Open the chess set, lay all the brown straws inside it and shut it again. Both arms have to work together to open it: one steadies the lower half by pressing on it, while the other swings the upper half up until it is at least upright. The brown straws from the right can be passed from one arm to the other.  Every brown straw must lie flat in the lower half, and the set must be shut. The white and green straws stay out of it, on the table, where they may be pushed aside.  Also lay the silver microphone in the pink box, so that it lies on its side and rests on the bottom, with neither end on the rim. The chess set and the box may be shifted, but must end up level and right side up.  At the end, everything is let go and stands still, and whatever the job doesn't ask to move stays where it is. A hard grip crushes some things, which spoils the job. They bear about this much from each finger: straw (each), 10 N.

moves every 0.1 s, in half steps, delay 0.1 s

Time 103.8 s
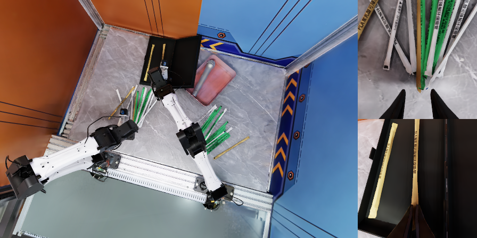C581 R473718349487574566597524491006 L434714275503594534600499493039

hold
hold
R500498500500502500510 L499508482501498498470
R500498500500502500510 L498516467502494496470
R501500498498502499506 L501526455502498496484
R502502496 L503528456502498496500
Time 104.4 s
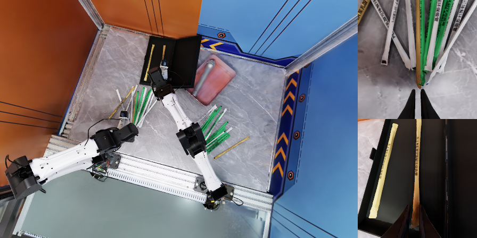C581 R473718349487574566597524491015 L434716271504594534600499492009

R503482488496502498500 L502530475
R504462480 L503530493503496497500
R508422471 L503526503503494497500
R512378464500506500500 L504524506
R527322455507512503500 L508516507503500499500
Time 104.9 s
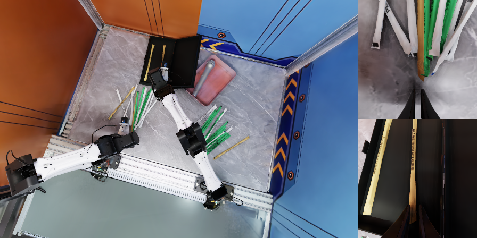C581 R474720347489577562597521490015 L432722266503594533600500492009

R538286449515518506500 L510508506
R564324412512528503500 L511502515
R582378382507536499500 L510502523
R600442355498542495500 L509502530
R601468353499544493500 L509502536
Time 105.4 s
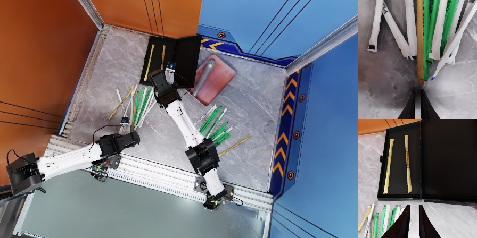C581 R485695330498577564596520479015 L433723268503594534600499492009

R604470357502546494524 L512502535
R608462358506548496524 L512502533
R607456360509550495513 L513502531498506499500
R608460356507550494500 L512502533496504498500
R612468351504550491500 L513502531
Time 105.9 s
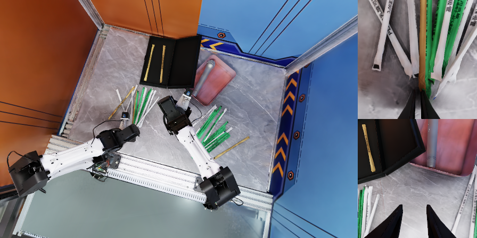C581 R504695300518580557589513455039 L433723274502594535600500493009

R617478345500550489500 L512502529
R621480340499550487500 L511502520497502497500
R622482338497550486500 L511502511
R623484336497550486500 L511506500
R623486336497550486500 L510508491
